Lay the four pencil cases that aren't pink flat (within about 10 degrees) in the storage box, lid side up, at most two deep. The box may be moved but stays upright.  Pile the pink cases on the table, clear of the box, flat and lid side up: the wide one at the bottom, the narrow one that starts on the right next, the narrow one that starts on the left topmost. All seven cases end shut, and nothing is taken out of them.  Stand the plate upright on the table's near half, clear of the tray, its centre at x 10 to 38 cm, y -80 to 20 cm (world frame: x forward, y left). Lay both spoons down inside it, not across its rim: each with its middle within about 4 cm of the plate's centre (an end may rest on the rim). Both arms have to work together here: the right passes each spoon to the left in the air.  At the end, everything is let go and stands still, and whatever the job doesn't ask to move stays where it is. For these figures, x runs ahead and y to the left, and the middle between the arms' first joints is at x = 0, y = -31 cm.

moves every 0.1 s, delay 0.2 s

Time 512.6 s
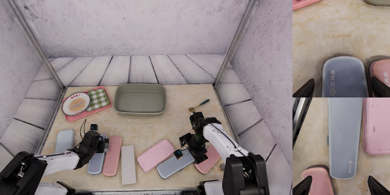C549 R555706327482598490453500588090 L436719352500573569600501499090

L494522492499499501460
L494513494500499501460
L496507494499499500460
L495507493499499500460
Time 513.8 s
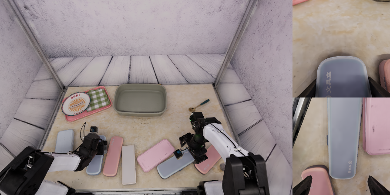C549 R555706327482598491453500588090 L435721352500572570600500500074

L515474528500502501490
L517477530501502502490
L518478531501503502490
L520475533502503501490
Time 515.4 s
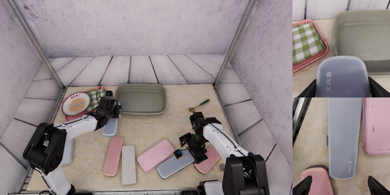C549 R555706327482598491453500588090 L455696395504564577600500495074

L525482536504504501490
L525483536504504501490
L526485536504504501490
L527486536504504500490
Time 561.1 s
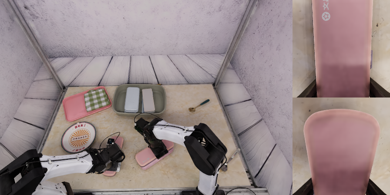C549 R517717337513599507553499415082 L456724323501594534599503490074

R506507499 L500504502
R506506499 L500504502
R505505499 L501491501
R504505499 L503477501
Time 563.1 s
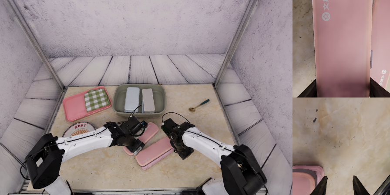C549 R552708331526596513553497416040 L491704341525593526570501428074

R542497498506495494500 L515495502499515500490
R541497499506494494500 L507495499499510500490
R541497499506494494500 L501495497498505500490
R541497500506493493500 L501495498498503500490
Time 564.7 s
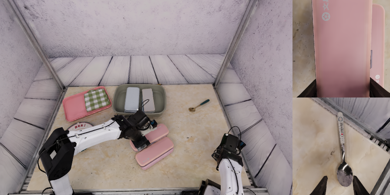C549 R603711320544587524556495417039 L499703343530594518552500415074

R508493514508493498500
R508493513507494498500
R509494512507496498500
R509494512507496498500
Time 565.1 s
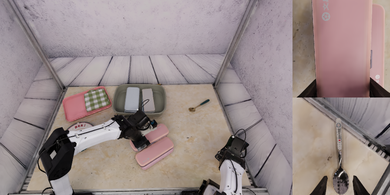C549 R607712320544585527559496419039 L499703343530594518552500415074

R509494512507496498500
R509494511507496498500
R506493512507496498500
R503493513507496498500
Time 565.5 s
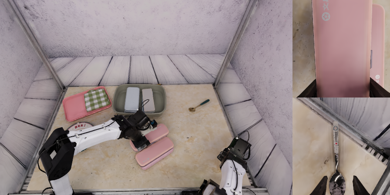C549 R610712320545585528559495419039 L499703343530594518552500415074

R502493513507496498500
R501493512507497499500
R501493512507498499500
R501493511507498499500
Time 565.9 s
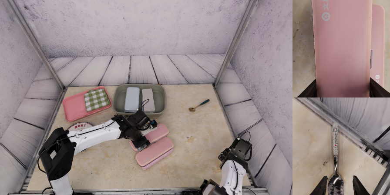C549 R611712320545585529560495420039 L499703343530594518552500415074

R502493510506498499500
R501495507504499499500
R501497504
R500498502
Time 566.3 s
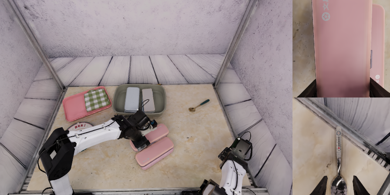C549 R611711322545583533562499421039 L499703343530594518552500415074

hold
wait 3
R506504505500499500500 L501500496
R511509512 L503501491
R518514519500498500500 L506502485
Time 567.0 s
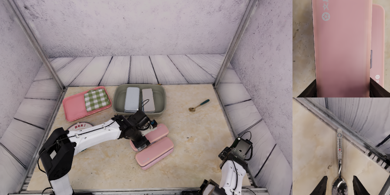C549 R611710323545582535562499421039 L499703344530594518552500415074

R524516524501497499500 L507503480
R520512519502497497500 L509503475
R516504515505497495500 L508503475
R511502510505498495500 L508507476
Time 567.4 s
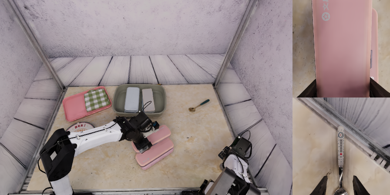C549 R614718326541586531562498422039 L502703340531593517551499414074

R505508504503499497500 L507511478501497501490
R500511499 L504513483501497501490
R500511499 L501515489501497501490
R501509500 L500516495501497501490
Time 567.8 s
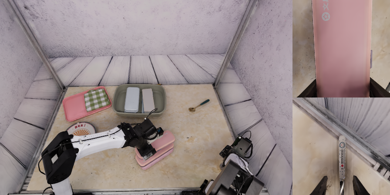C549 R617719329544583535563500422039 L506705334531593517550499414074

R501509500 L498516497500497501490
R500508499 L497517496
R500507498 L495517495
R499507498 L494517495
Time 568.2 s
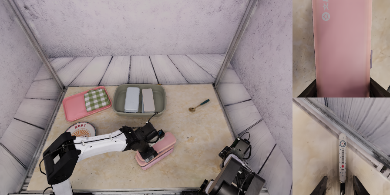C549 R617722329544582536563500423039 L508707332532593518552499415074

R499508497 L494518495
R498508497 L494518495
R498508497 L495517495
R498507497 L495513495
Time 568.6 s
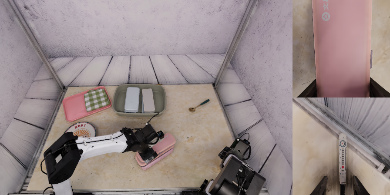C549 R617723329545582536563500423039 L508710332532593518552499415074

R499506497 L495510496
R499504497 L495510495
R499504497 L494510495
R499504497 L494511494500500503490
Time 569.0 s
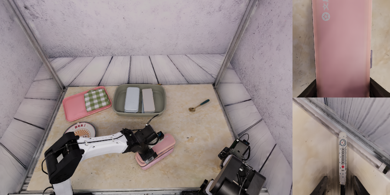C549 R617723329545582537563500423039 L508711332533593519553499415074

R499504497 L494511494500500503490
R498504498 L493510494499500503490
R498504498 L493509495498500503490
R499502499 L493509495498500503490
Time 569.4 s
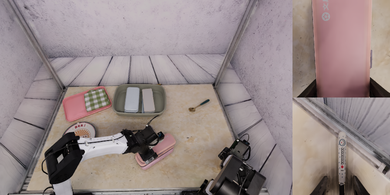C549 R617723329545582536563500423039 L508712332532592520553500415074

L493509495498500503490
L493509495498500503490
L493508495498500503490
L493508495497500503490
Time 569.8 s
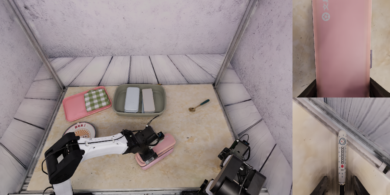C549 R616724328544582536564499423039 L508712332532592521553501415074

L493508494497500503490
L493507494497500503490
L493508494497500503490
L493507494497500503490
L493507494497500503490
L493507494497500503490
R499501499499500500461 L493507494497500503516
R499501499499500500461 L493507494497500503516
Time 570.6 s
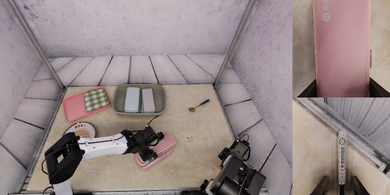C549 R616724328544582536564499423039 L508712332532592521553501415074

R499501499499500500484 L493507494497500503515
R499501498499500500492 L498501497
R500501498499500500492 L502496500
R500501498499500500492 L503495501
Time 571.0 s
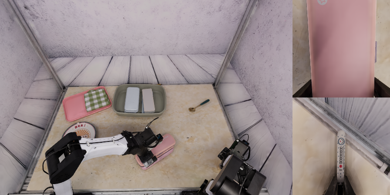C549 R616724329544582537564500423010 L506715331529594519553501415089

R499501498 L504495501
R500501498 L504495502
R499501498 L505480503
R499501498 L507465504
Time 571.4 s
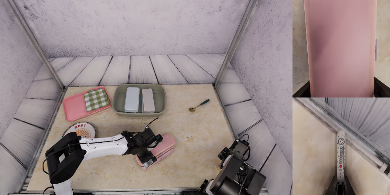C549 R616724329544582537564500423010 L506715330529594518553500415089

L506466503
R499490498 L497464502501495499500
R498480497 L486464499500491501500
R488472500500496500492 L477468501499483502460
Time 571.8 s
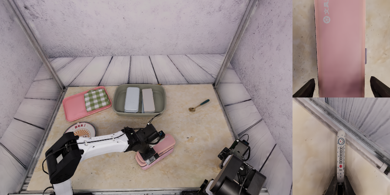C549 R616724329544582537564500423010 L508709332530594519553500415089

R482466507502493498492 L473472504499478502460
R474467514504489497492 L467481506499473504463
R468471516504487497492 L465487507499471505484
R465475515504487497492 L463488509499470504492
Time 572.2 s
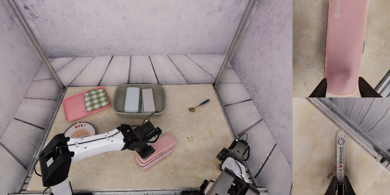C549 R611719327541583537568499427010 L504702330526595519564498423046

R465476514505487498492 L462487511500469503500
R465477513505488498492 L461487511500468503500
R465478512505489498492 L460490509499468504500
R464477513506489498492 L458493507498469505500
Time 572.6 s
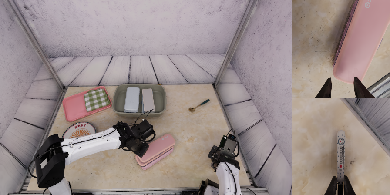C549 R597714330535582545581498441010 L496699331517596520582498443034

R465475514507490498492 L458494506498469505500
R466472516508491499492 L458492506498469504500
R466469518509491499492 L457492505498469504500
R466468519510492499492 L457493505497469503500
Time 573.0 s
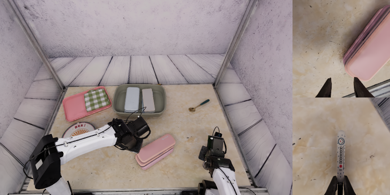C549 R583711331526582551591497458010 L487698333509598520595498469034

R465468519511492500492 L457494504497469504500
R465468519511492501492 L457494503497470504500
R464468520511492501492 L458494501497470503500
R462468520510492502492 L458494500496470503500
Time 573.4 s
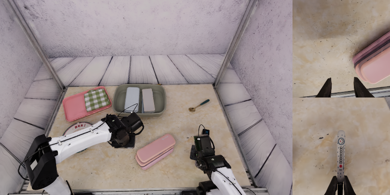C549 R570707333518580557597496474010 L478696335502599517600498498034

R461468521510491503492 L458494499496470502500
R460468521511491504492 L459494499495471501500
R459467522511491504492 L460495497495471501500
R456467522512490505492 L462494496495471500500
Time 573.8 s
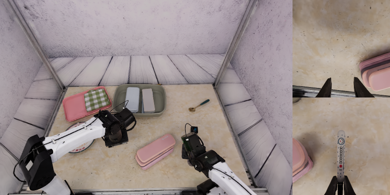C549 R558703335510580560599495490010 L468694337498599513596499528034

R453466523512489506492 L462495494494472500500
R451466523513488507492 L462495494494472500500
R450465522513487508492 L463496494494472499500
R448465522513486508492 L463496493494472499500
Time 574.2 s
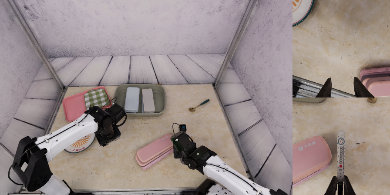C549 R546700337502579561600493506009 L458693339497600508584498554034

R446466520512485508492 L464496492494472499500
R444467519511483509492 L464495492495472498500
R442468517511482510492 L465495492495472498500
R440469515510480510492 L465496492495472498500
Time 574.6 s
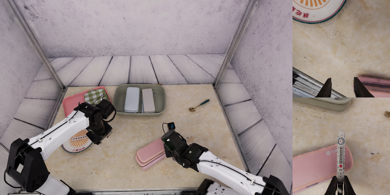C549 R535698339493577563598494519009 L449692340498600504568498573034

R437469513510479511492 L467496492495472497500
R436469512510478512492 L468497491495473497500
R435469511510477513492 L468496490495474497500
R434469509509476513492 L472497490495477497500
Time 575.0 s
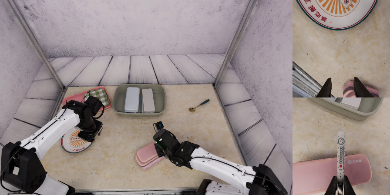C549 R520696340479576562592493539009 L439690341502600501540498591034

R432468507509475513492 L476497490496480498500
R431468506509475514492 L485499489496487499500
R431469504509474514492 L491499488497492500500
R432470503508474515492 L494500487497496500500
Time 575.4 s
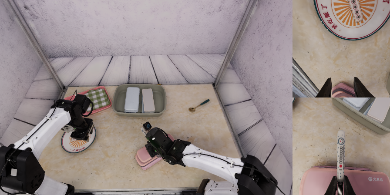C549 R506695340464574557581495558009 L431689342506600501518498598034

R431469501508473515492 L494500488497497501500
R431468501508473515492 L494500488497498501500
R430467500508473516492 L494500489497498501500
R431468498507472516492 L495500490497499501500
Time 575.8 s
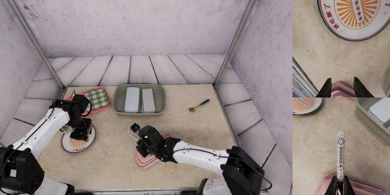C549 R492696339450572547566497575009 L430689341507600501514498599034

R431468497506472516492 L496500494
R432472496506472516492 L498500497
R433475495506472516492 L499501498
R438485494505474515492 L499501500
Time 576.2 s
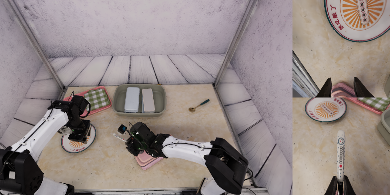C549 R476696339436569534546499589009 L429689339507600498513501599034

R444490494505476515492
R456486495505482514492
R464487497505486514492
R467485498505489514492
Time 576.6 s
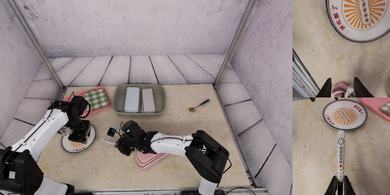C549 R464701337429567519527502596009 L429689338506600498513502599034

R469487500505490514492
R471488500505492512492
R474483501505493512492
R477481501504494512492
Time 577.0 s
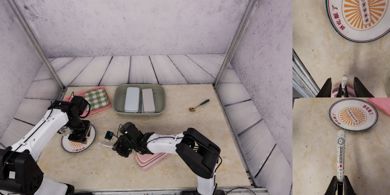C549 R460706336426566513519502598009 L429689338506600498513502599034

R478482501504495512492
R480485501504496511492
R481488501503496510492
R483490500503496509492
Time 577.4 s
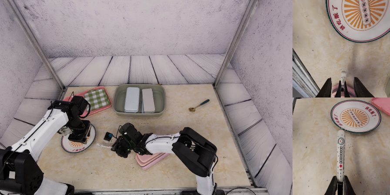C549 R458707336424564512517501599009 L429689338506600498513502599034

R484491499502496508492
R485489498502496508492
R486487498502496508492
R486485498502496509492
